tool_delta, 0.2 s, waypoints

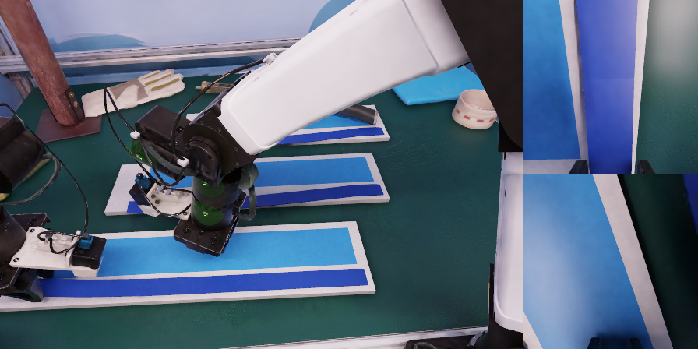R -98 438 288, -23 97 11, 32 -3 95, 19. L -319 421 214, 0 100 -1, 3 -1 -100, 32. Camera 462, -2 71 70, 100 3 0

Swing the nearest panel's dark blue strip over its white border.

R504500492500501500499 L499498498501500500520
